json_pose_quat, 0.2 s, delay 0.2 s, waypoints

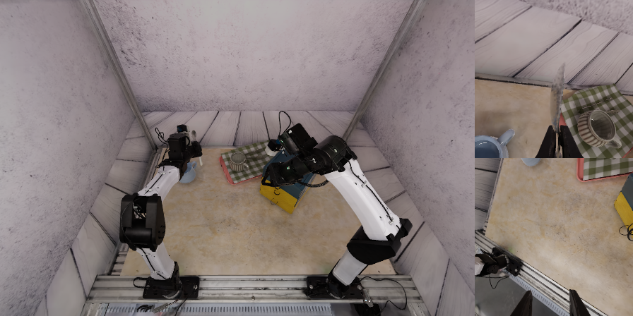R 250 -47 357, 22 48 -85, 36 -85 -39, 35. L 536 248 247, 89 -22 -40, -8 -94 33, 3. Camera -129 57 903, 66 0 -75, 0 -100 0
{"right": {"position": [0.250, -0.047, 0.357], "rotation": [0.230, -0.949, -0.153, -0.153], "gripper": 0.035}, "left": {"position": [0.536, 0.248, 0.247], "rotation": [0.165, 0.834, 0.056, 0.524], "gripper": 0.003}}

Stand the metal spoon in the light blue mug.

{"right": {"position": [0.251, -0.046, 0.352], "rotation": [0.228, -0.951, -0.153, -0.146]}, "left": {"position": [0.554, 0.334, 0.219], "rotation": [0.008, 0.828, 0.066, 0.557], "gripper": 0.000}}
